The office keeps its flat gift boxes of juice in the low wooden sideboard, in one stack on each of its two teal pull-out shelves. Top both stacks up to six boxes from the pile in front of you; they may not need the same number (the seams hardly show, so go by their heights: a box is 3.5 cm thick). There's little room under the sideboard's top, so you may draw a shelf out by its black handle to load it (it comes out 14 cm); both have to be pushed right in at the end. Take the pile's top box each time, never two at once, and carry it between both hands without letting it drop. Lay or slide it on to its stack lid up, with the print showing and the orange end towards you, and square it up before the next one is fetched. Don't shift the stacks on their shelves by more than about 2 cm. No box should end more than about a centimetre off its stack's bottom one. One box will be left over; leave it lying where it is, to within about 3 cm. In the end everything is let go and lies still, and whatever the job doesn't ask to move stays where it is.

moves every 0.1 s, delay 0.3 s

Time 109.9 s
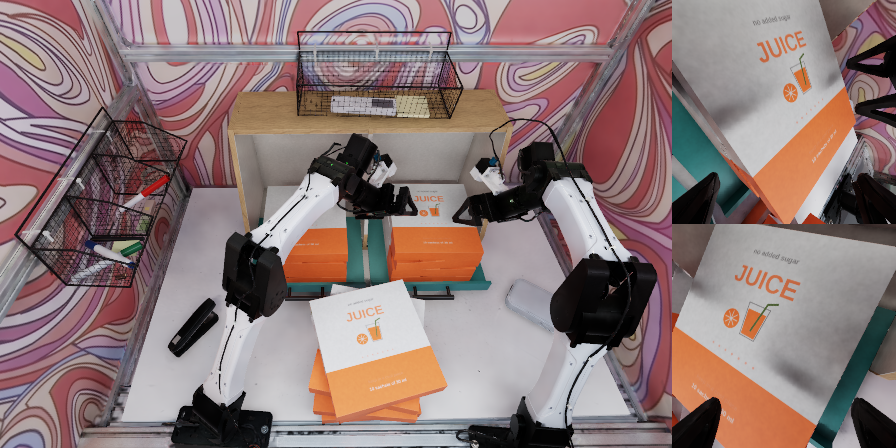C551 R578670396451580534584534541092 L536667395572568512566438458093

hold
R496494490499499501500 L496496492502497502500
R491489481498498503500 L491494484503494504500
R483486472497497504500 L484487472504492506500
R477482466498496505500 L482466466509492504500
R475480464499497505500 L485454466512493502500
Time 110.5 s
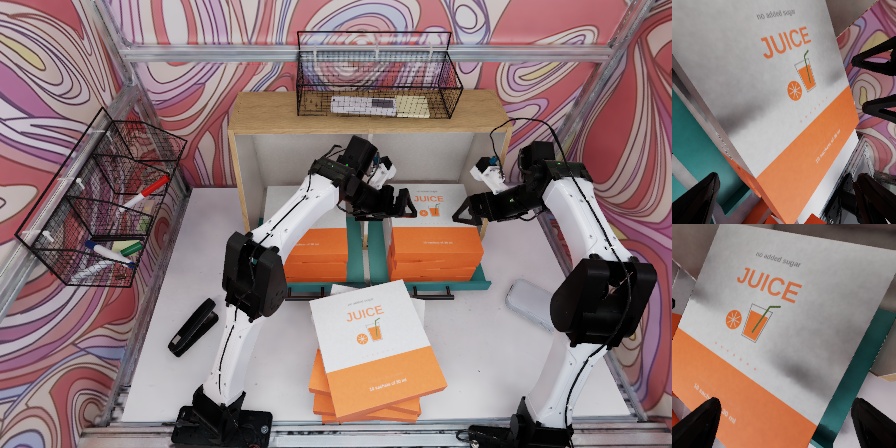C551 R578670396450580533584536541092 L534673394569571510569439462093

R470481464499496505500 L485456466513493501500
R469485465498495506500 L483468468511492502500
R469489465498495506500 L480478466508491504500
R478492473498497504500 L485480478507492503500
R478492472498497504500 L485479478508492502500
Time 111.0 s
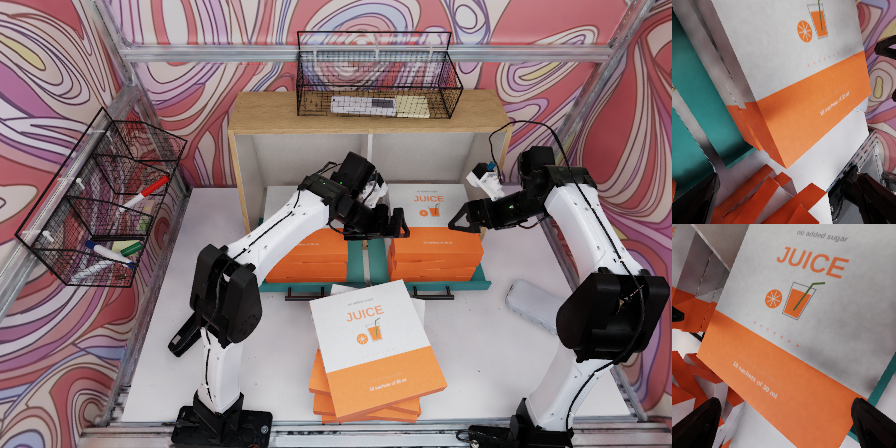C551 R570665385444578529580542543092 L527667377563576517576445465093

R477491472499496505500 L482480474508492503500
R473493466498495506500 L478482465507492504500
R478492473499496505500 L483479474507494502500
R478492474500496506500 L481480475507493502500
R478494472499496506500 L477486472506492504500
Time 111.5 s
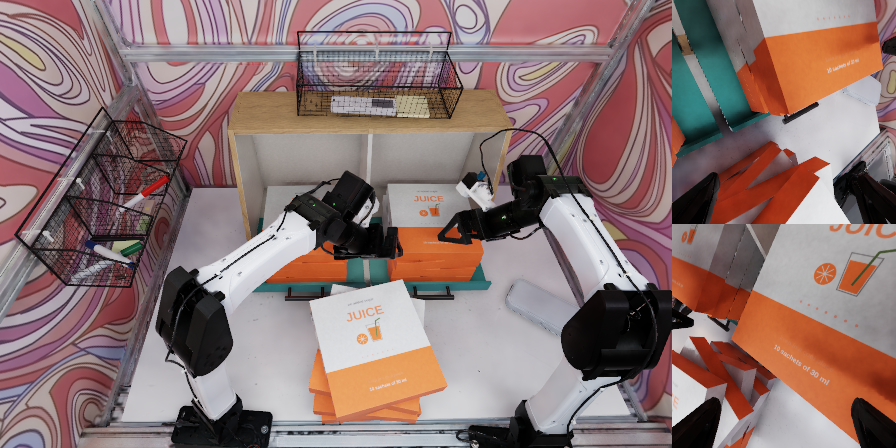C551 R562665375439576522576549544092 L522667364556579522581451469093

R474496467498495507500 L473489464505491505500
R479494474500495505500 L478487472505493503500
R480494474500495506500 L476486475506491503500
R480496472500496506500 L474489474506490504500
R477499466499495507500 L470493466505490505500
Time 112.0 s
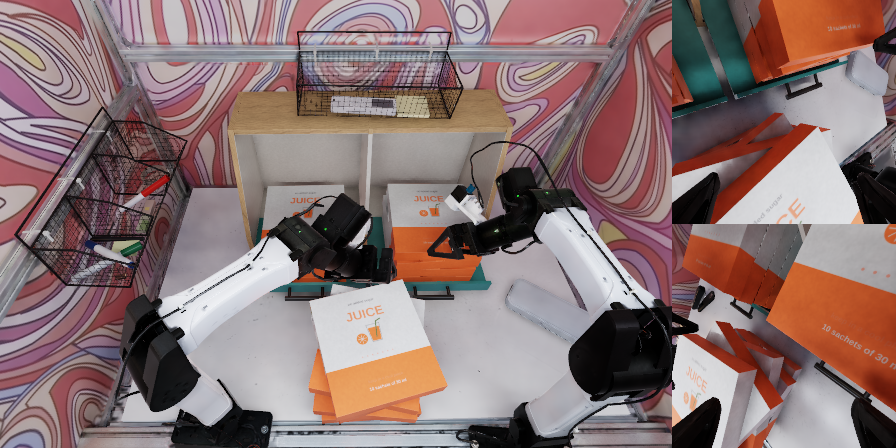C551 R554664365433572515570555545092 L516664351553581527584455470093

R482497473500496505500 L475491474505492504500
R483496474500496506500 L472490477506490503500
R483499473500496506500 L470493476506489504500
R480502465498495506500 L466496468506489505500
R484499473499495505500 L471493478506491503500
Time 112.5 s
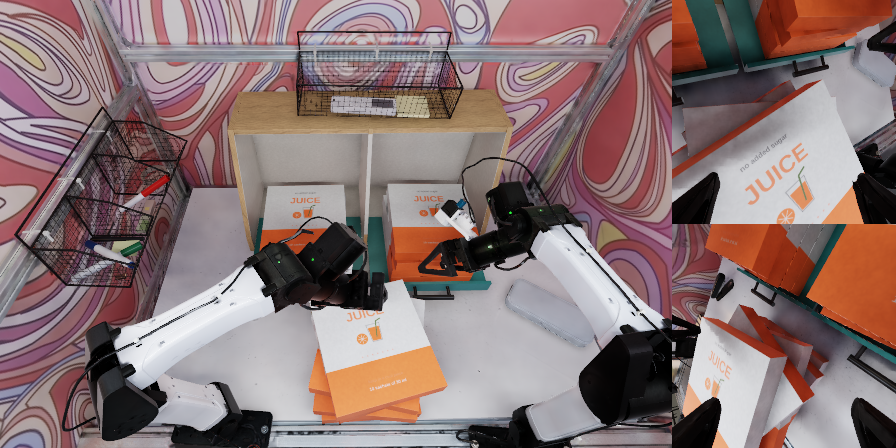C551 R548664356428568511564561547092 L510662339548581533588459475093

R485499471500496505500 L471494480506489502500
R486503467500496505500 L470497478507489502500
R485507460499496504500 L469499473507489502500
R487506458499496503500 L474505473507491501500
R490508459499497502500 L480512478507491500500
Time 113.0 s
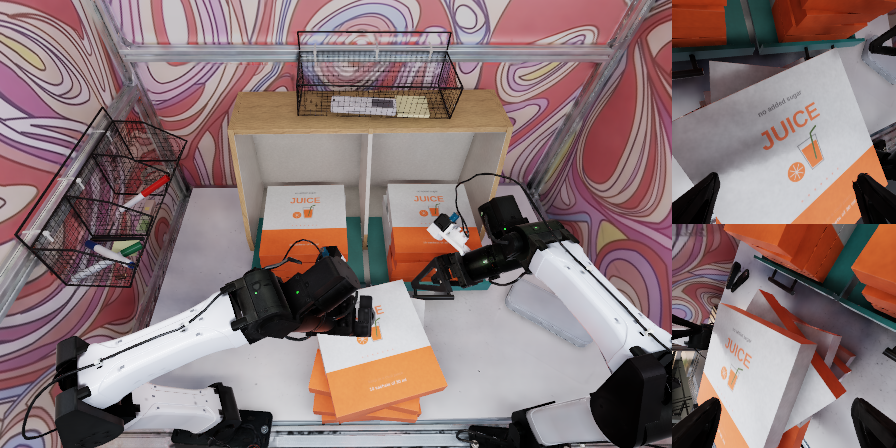C551 R542667345424565504559566547092 L503663326543582537590463478093

R492511459499497501500 L485520480507493501500
R495512462 L492521486507494501500
R497511469500498500500 L497517494507494500500
R499510476 L501513499507494499500
R500508486 L503505503506495498500
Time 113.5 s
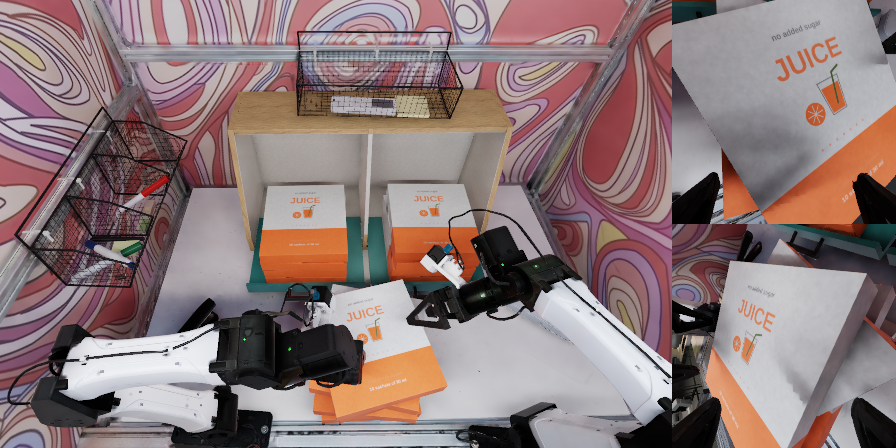C551 R538670328422563497555569547092 L499672311539583539592468477093

R500510489501499498500 L502504504506496498500
R501511491501499497500 L500503505506497499500
R501512490500499497500 L498506504506498501500
R502511491501499497500 L496507504506498503500
R501501496504500499500 L497501503505498501500
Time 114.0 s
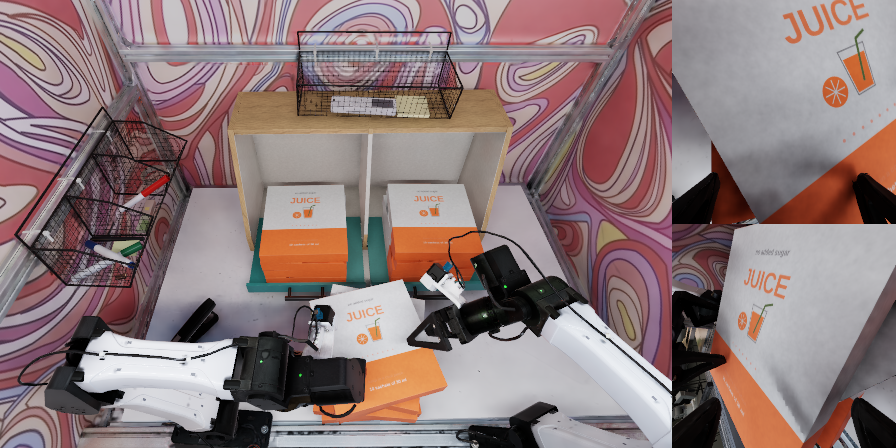C551 R538673321422563495554570546092 L500677309538582542593468479093

R499493500506500500500 L499494503504499499500
R499493501506500500500 L498494503503499500500
R500495502506500500500 L497495503503500500500
R500496502506500499500 L497495503503500500500
R500496502506500499500 L497495503503500500500
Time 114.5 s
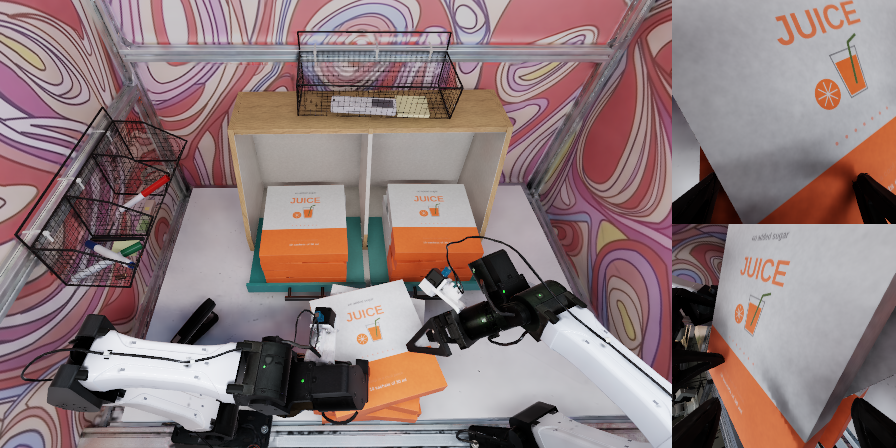C551 R538673320423563494554571546092 L501677309539581544592467480093

R500496502505500499500 L497495503503500500500
R500496501505500500500 L497495503503500500500
R500496501505500500500 L497495503503500500500
R500498501503499500500 L497495503
L497495503
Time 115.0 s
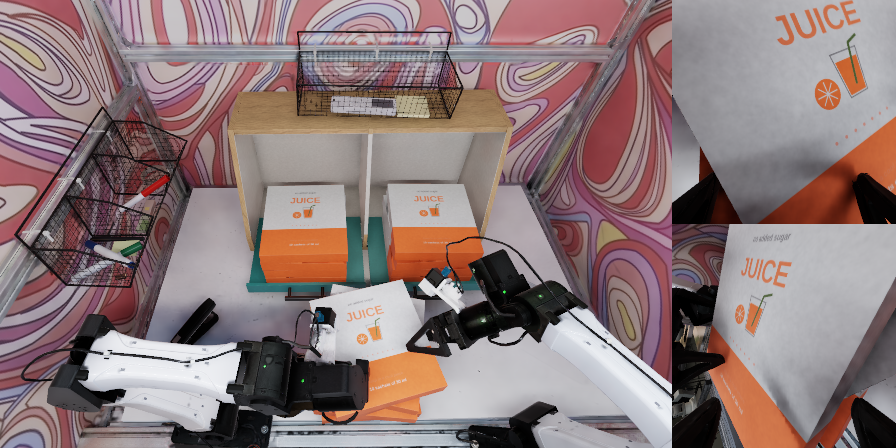C551 R538673320423564495554569547092 L502677309539581544592467480093

L497495503
L498495502
L500496501
L502497500
L502498500
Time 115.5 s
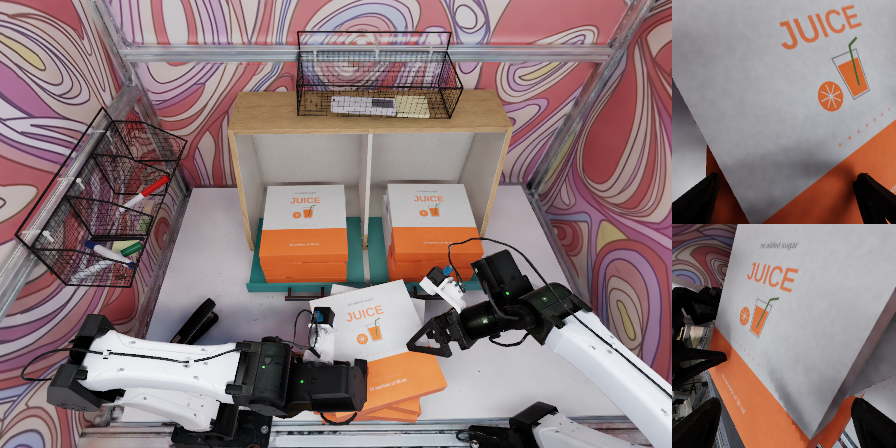C551 R538672320423563497554568549092 L500677310538580546593468479093

L502498500
L502499500
hold
hold
hold
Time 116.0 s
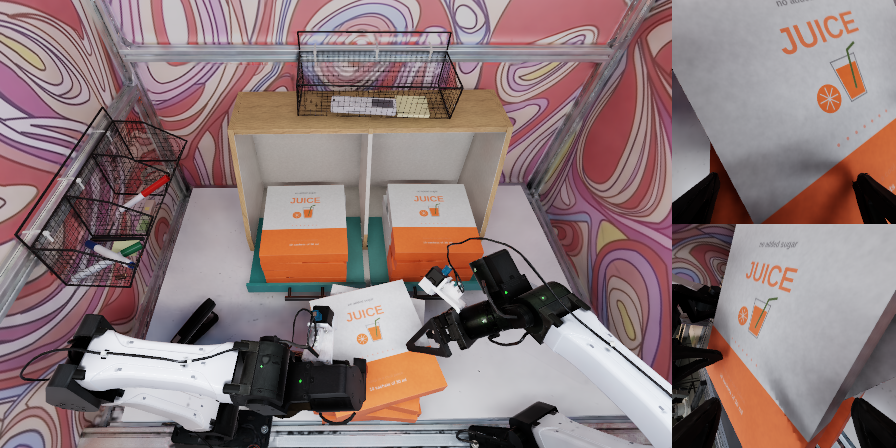C551 R537672320423564497554568550092 L500676310538580547592468479093

R494497495500498502500 L512497500499501496500
R487495491501495505500 L523494499498502493500
R483489487502491510500 L531488499500504490500
R482484485503489514500 L535486499503504489500
R484478484503488514500 L529484499504506492500
R485472483504488514500 L525481499505506494500
R484465486503489513500 L523472501504506493500
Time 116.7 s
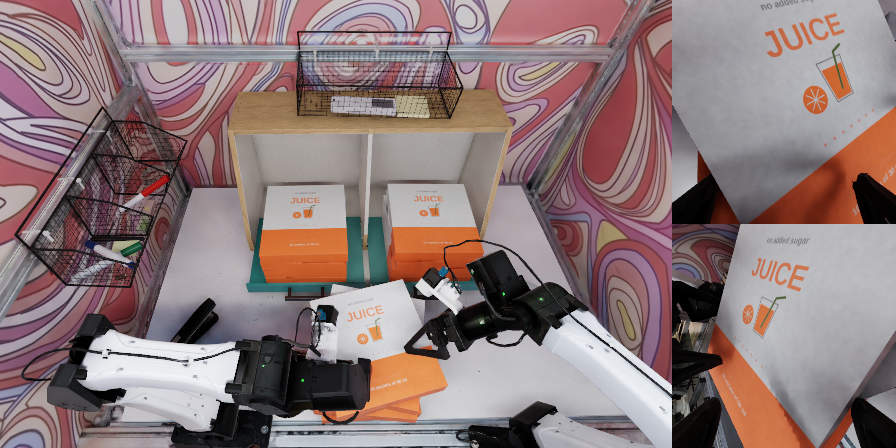C551 R536672319423564496553567552092 L502675310540579546592468476093

R483458490501491512500 L522463503501506492500
R478447502503492512500 L520449509501508488500
R474443511505493512500 L519441514500510486500
R468449519506493513500 L520445521501512483500
R465457522507493514500 L523449524502514480500
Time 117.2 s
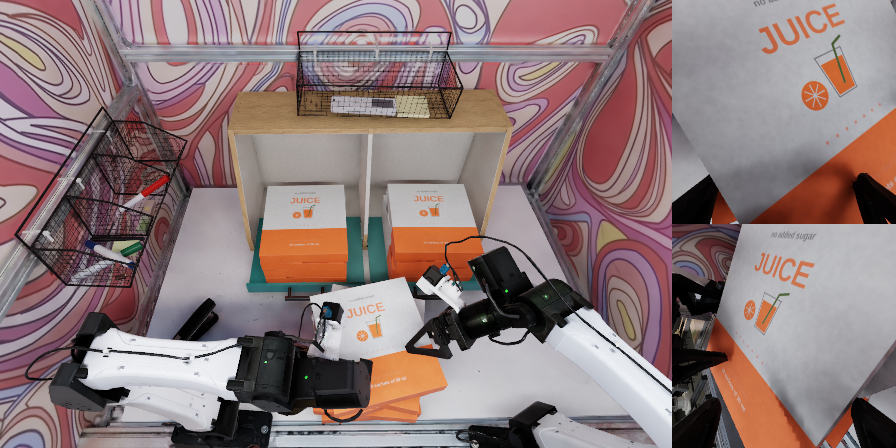C551 R536666320423564495552567554092 L501670311537581546592475470093

R467467517506493513500 L528460520502515480500
R466473518506493513500 L528469522503516481500
R466475520507493512500 L528473527504517481500
R463475523507493512500 L525473532505518481500
R462475524507494512500 L524474534507520481500
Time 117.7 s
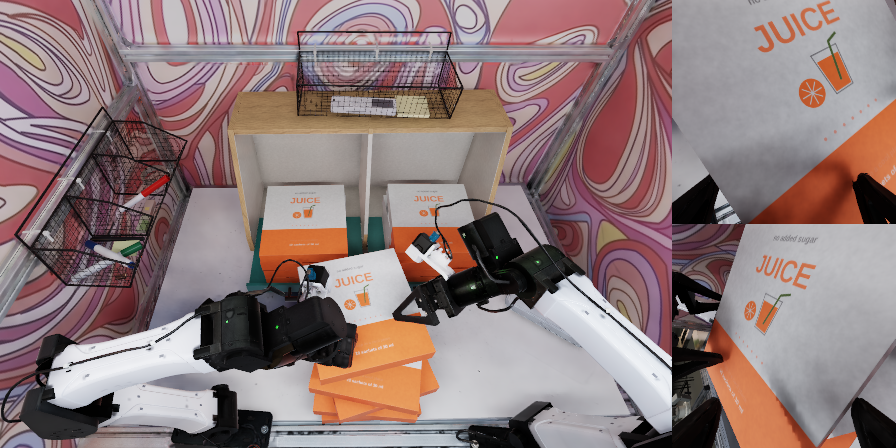C551 R529657331422563499552565556092 L495660322539581544591474468093

R462476523507494512500 L525477534507522483500
R462476522508495511500 L525478535508524484500
R461475524508495511500 L523478535509525484500
R460475525509495511500 L521475536510526483500
R465474517509495512500 L527472525510525482500
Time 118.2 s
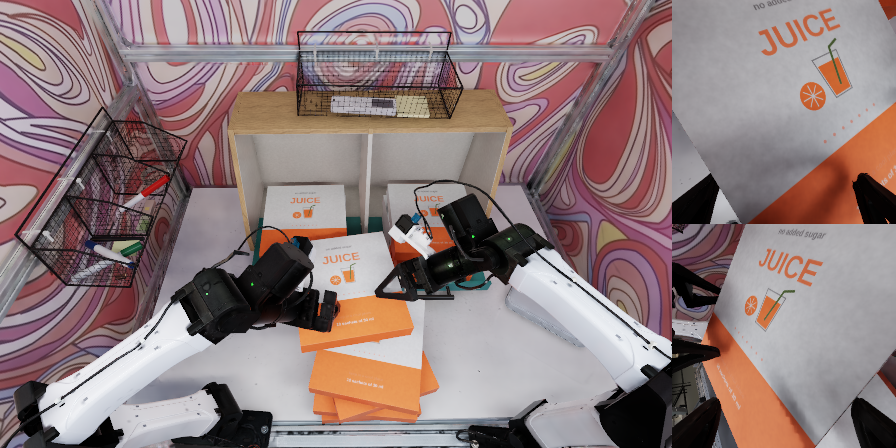C551 R522657342423564501553564556092 L487660336541581542589472465093

R464475518509495512500 L525472525509525482500
R462474521509496511500 L521473527508525482500
R461474521509495511500 L520474525507522482500
R458475522510495511500 L518476526507522483500
R458476523510495511500 L517477526507522483500
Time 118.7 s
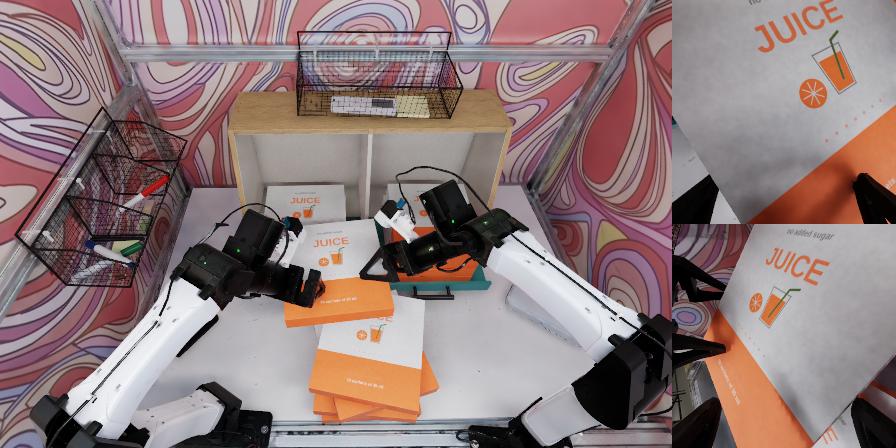C551 R516657352424565505556562555092 L480661349544582537586472458093

R459474521510495511500 L517476526507521482500
R456474524511495512500 L515477529507519482500
R455475525511495512500 L515478529506519482500
R456474522511495512500 L516478526505517482500
R455474524511494512500 L516479528505516482500
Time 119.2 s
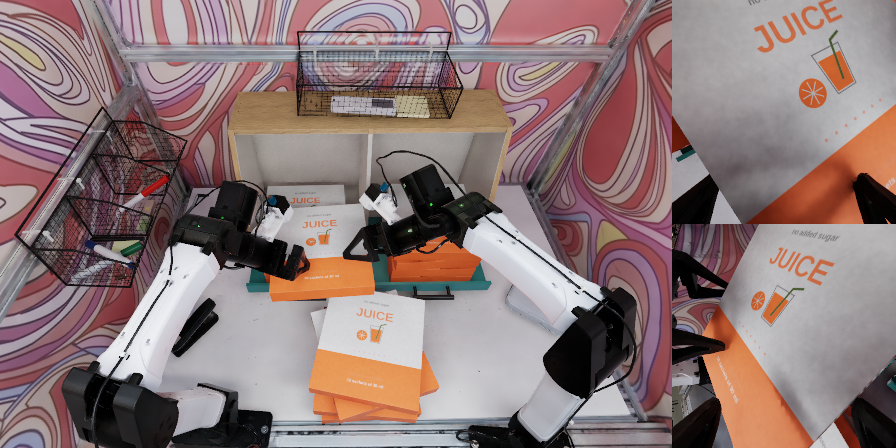C551 R509657363425565509558560555092 L472662362546582534584472453093

R454474524511494513500 L515479528505515482500
R455473523511494513500 L516479527505514482500
R459474525511494513500 L520480530505513482500
R464474529512494513500 L523481532505512482500
R467474532512495514500 L525480535506512482500
